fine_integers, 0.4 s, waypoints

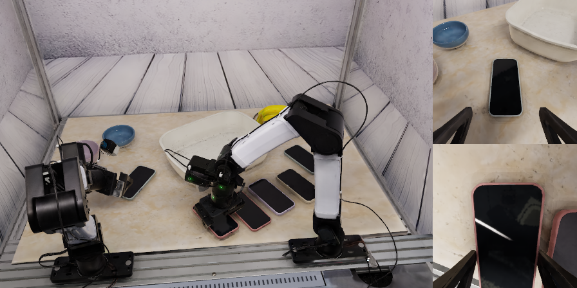R 139 -25 26, 18 9 -98, 50 -87 1, 76. L 268 268 89, 70 -42 -58, -51 -86 2, 86. Camera -614 38 865, 79 -6 -60, -9 -100 -1
13887,-2468,2591,-29783,-7988,-3029,7570,26807,26818,8881,25001,-6701,12791,8641

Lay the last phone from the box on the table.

14334,-1921,2252,-29466,-7802,-3649,3482,26758,26787,8836,25105,-6723,12716,8720
